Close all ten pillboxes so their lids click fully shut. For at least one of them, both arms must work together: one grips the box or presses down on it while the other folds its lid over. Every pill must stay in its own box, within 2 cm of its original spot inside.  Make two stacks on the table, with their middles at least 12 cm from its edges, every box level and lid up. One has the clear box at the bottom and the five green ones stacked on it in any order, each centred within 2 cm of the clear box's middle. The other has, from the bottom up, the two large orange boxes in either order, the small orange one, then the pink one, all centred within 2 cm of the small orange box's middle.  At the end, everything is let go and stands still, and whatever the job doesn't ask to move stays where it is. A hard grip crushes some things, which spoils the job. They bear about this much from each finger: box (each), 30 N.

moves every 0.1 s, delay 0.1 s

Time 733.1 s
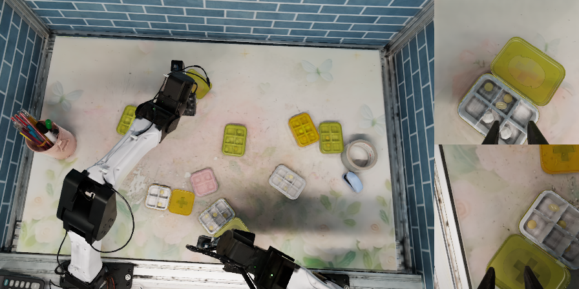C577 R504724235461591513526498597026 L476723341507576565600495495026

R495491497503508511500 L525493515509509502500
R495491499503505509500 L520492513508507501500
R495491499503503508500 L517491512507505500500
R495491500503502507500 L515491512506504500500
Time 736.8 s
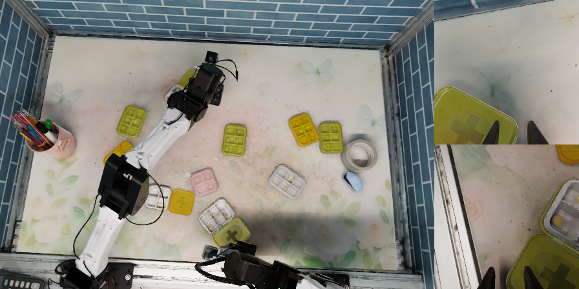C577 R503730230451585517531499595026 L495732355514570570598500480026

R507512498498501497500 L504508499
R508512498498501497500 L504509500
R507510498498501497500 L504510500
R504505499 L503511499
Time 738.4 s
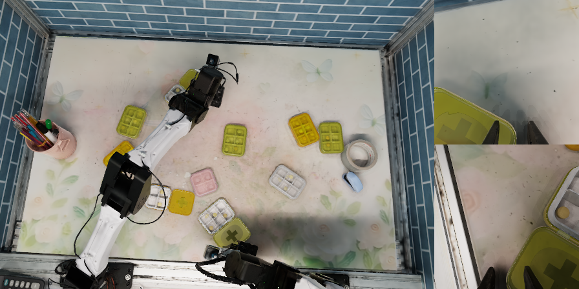C577 R504733229453587516532499595026 L496736356516569571598500479026

L500502498
L499502498
L499502498
L499502498
R502500500 L498502498
R503500501 L497502497
R503500500 L497502497
R501498500 L497502497
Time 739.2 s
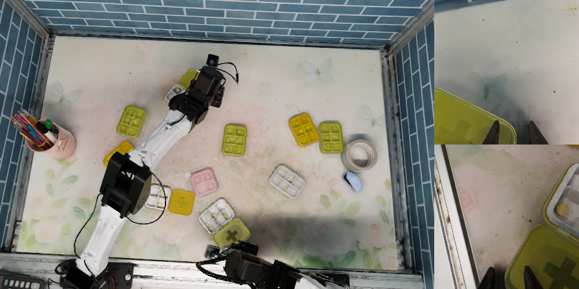C577 R505734230454587517533499595026 L496736356516568571598500478026

R500497499500500501479 L497502497498500501479
R500497499500500501479 L496502497498500501479
R500497499500499501491 L497502496498501500490
R500498499 L497502497
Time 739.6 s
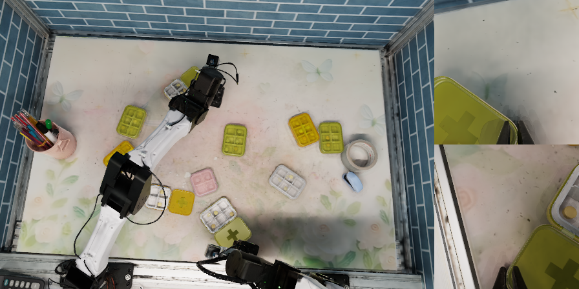C577 R505734230454587517533499594005 L496736356516568572598500478008

L497502497
L497502497
R500499500500500500506 L498502497
L499502497
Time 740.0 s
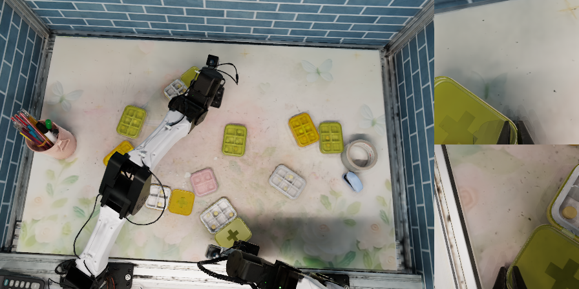C577 R506734229453587516533500595005 L496736356516568571598500478008

L499502497
L499502498
R502500498496504496500 L502496493501507499500
R505500495491508491500 L506491487504514498500
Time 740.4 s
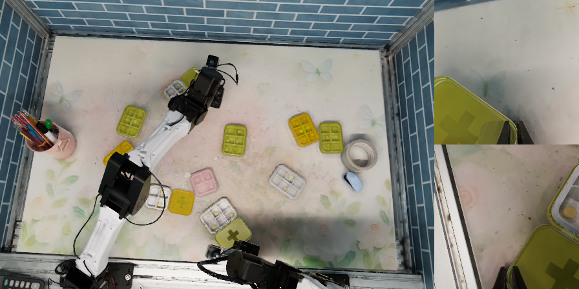C577 R506734229454587516533500595005 L496736355517569571597499477008

R502496494486512488500 L504489475505521497500
R499493495483515487500 L502487470506525497500
R498492493481515487500 L499487468507526497500
R500493492480515486500 L497487469508526497500
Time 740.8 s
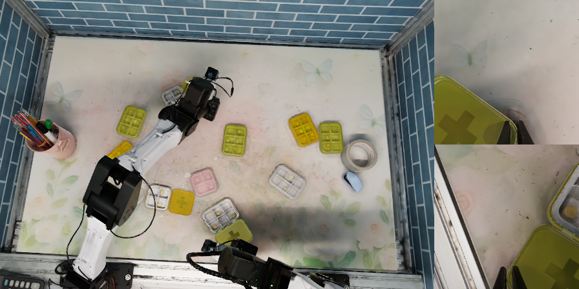C577 R505731229463592511542507591005 L494736343531570564591498459008

R503497492484511489500 L500487483508520496500
R503498493483512489500 L498487482508520496500
R502497494482512489500 L496488479508521496500
R500497495485511491500 L496488482507517497500
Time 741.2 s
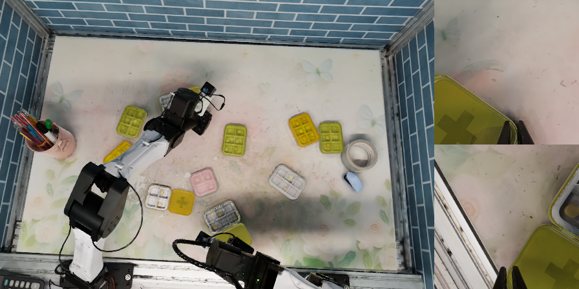C577 R504729228471596500553516584005 L492736332546569555580496440007

R498494496484511492500 L493488480507518497500
R499494495483511491500 L492489479507519497500
R499495496485510492500 L491489482507516498500
R498495497484510492500 L489489481506516498500
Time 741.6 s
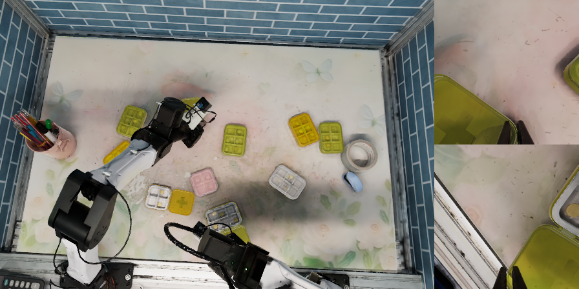C577 R501727229477597488563524574005 L487736320558569544565493424007

R499495496482511492500 L488489479507518497500
R498496497484510493500 L489490483506515497500
R498495497483510494500 L487490481506517497500
R498494497481511494500 L486490479506519497500
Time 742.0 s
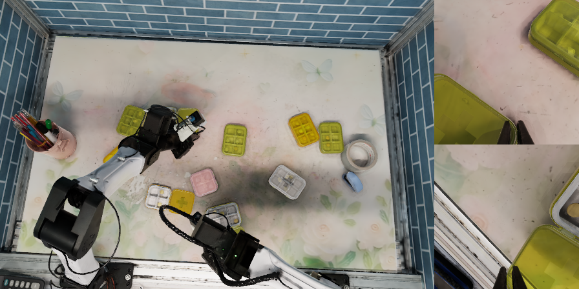C577 R499725230478595479570531564005 L483736311566567533551492415007

R498496497484509494500 L487491482506515498500
R497496498482510494500 L484491481506516498500
R498495497480511494500 L483491480506517498500
R497494501477513495500 L481491486506513498500
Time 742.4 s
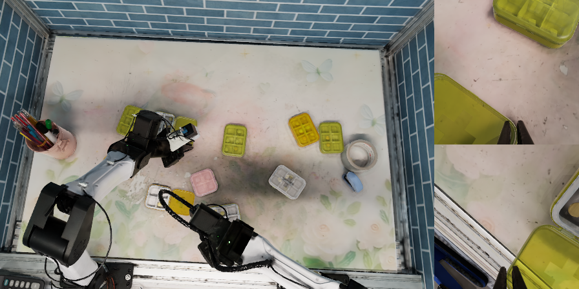C577 R498723231477592469576536554005 L478736302571567522538490408007

R497493502475514495500 L481491493506508498500
R498493501474514496500 L488491503507504499500
R498493500474514497500 L495491508507502499500
R498494500474514498500 L499491512508501499500
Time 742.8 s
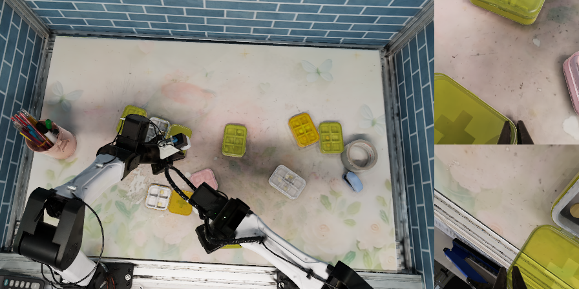C577 R496722235473585456583544534005 L473736296574566515530488405007

R498494501473514499500 L500491513507500499500
R499495502474513499500 L500491514507499499500
R500495503474513500500 L500490514507499499500
R502498503479511499500 L500490514507499499500
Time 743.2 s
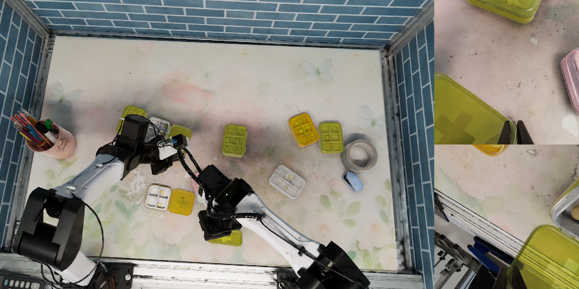C577 R495721238464575444585550512005 L473736296574566514528488405007

R503500503482509498500 L500491514507499500500
R503501499487506498500 L501491513507499500520
R502500495490503498500 L501491512506500500521
R501499493492502498500 L502492511506500499514
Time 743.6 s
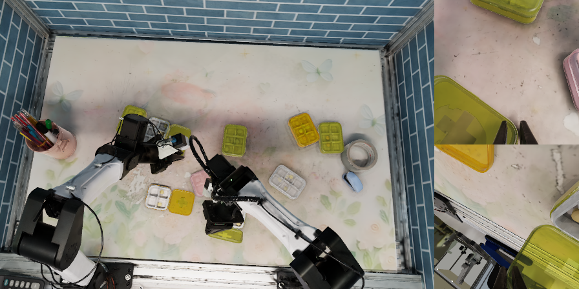C577 R496722241458568440585552499005 L472735297574566516529490405026

R501499492492501497500 L502493509505500499500
R501499492492501497500 L502494506503500499500
R501500492492501497500 L502496503
R501500493493501497500 L502497502
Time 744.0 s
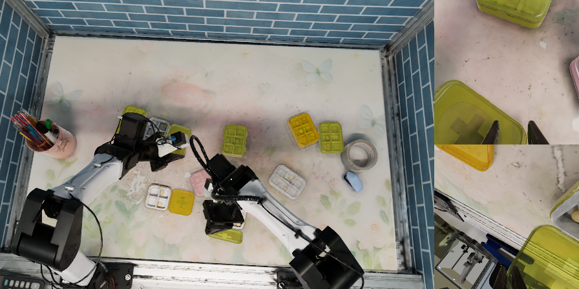C577 R496722241458566438586552498005 L472734299574564518529493405026

R501500495495501498500 L501499500
R501499497 L501493499
L501487498
L501481498
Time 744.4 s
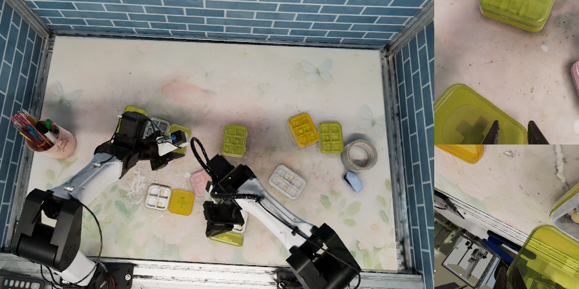C577 R497721239459564436586550494005 L473732300574564519529494405026

L500479497
L493486491494500504500
L485494485490499508500
R499500501501499500522 L481503484488498515500
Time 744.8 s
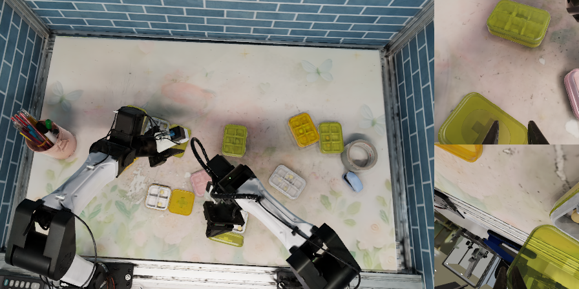C577 R497721239459564435586550494005 L473725301574564520529496404026

R499500501501499500522 L478509485486496520500
R500501501501500500513 L479510487486496524500
L479510486486497527500
R503500509 L480513485486499529500
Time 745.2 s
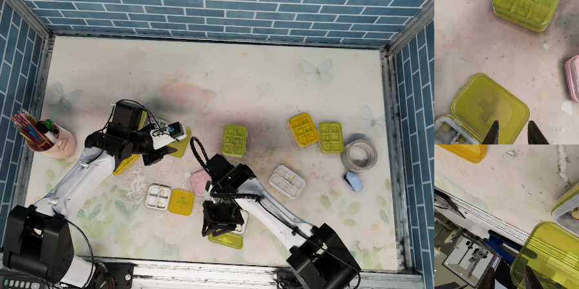C577 R496721239458564436586550494026 L467722301562576519534496406026

R505497517 L481517484485500530500
R506490521 L480523483484500531500
R507485520 L478524483484500531500
R508483508504499496500 L478523483485501531500
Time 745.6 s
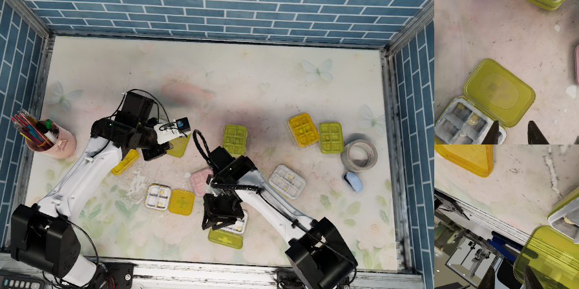C577 R496718246456564437586551492026 L464719302539591515535500406026

R508485499506501493500 L479520485487502531500
R508487492511504488500 L482519487488503529500
R507483489517507486500 L484519487488503528500
R505483483522509485479 L490519490490503522500
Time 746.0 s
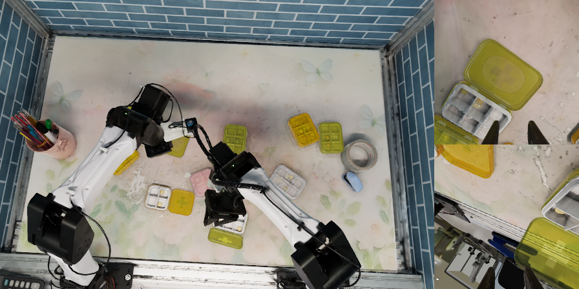C577 R498715245460569440589545492026 L462720303520597511532504405026

R505488483524511485479 L495519492491503517500
R505495485525513484491 L495517490492501512500
R505500488525515484500 L495517489492500509500
R505502489526515484500 L493516488492500507500
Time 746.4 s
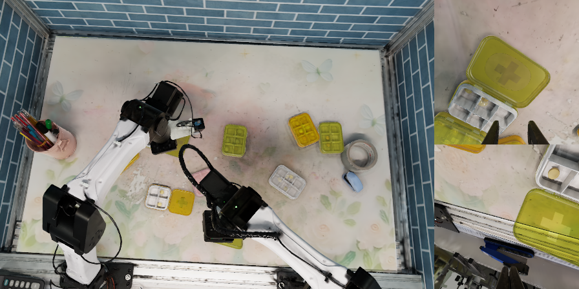C577 R499710235470586460595531495002 L462720305509599510529507404026

R505501490527516485500 L494516488492500506500
R504501492528516486500 L496516489493500505500
R504501493528517487500 L496517489493500505500
R504506497528517488500 L497514490494500504500
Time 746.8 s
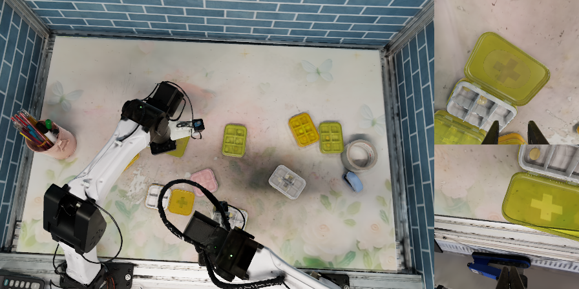C577 R500710227481596478598519494002 L461721304507599509528506404026

R505510499529516489500 L498510492495500503500
R505515505529516489500 L498504495497499502500
R504518510529515489500 L498501498
R503521513527514490500 L499500499
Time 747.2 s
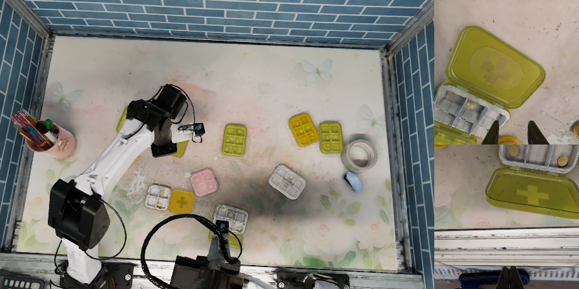C577 R501714221495600504599505487002 L460724302503600503528502404026

R503522514526512490500
R502519514521509494500
R500516515516506498500
R499513514512504500500
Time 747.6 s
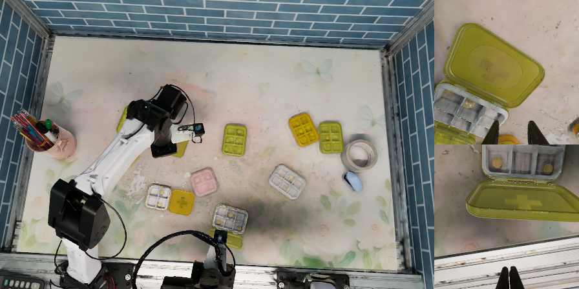C577 R502720221507598518598497481002 L460724302503600503528502404026

R498508512510502501500
R499507511509501501500
R501506511508501501500
R502507511507500500500
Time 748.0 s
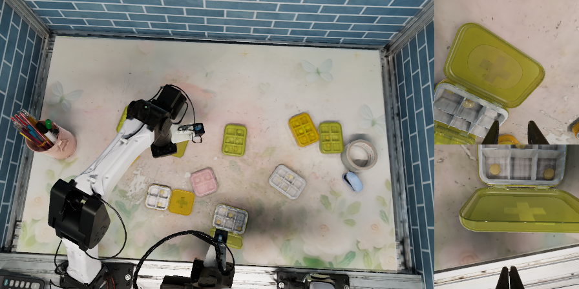C577 R502723222508597522597497478002 L460724302503600503529502404026

R502507512506500500500
R503508512506500500500
R503506511506500500500
R502504511506500500500
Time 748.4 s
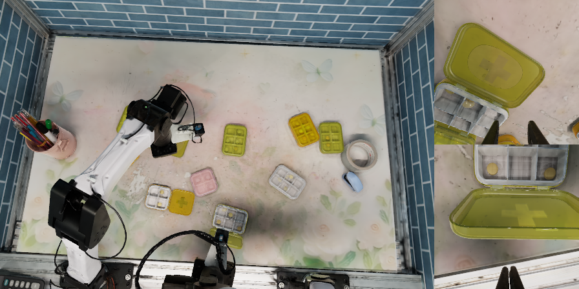C577 R503726223508597522597497478002 L460724302503600503529502404026

R501501511506500500500
R501501510506499500500
R501501510506499500500
R502501510506499500500
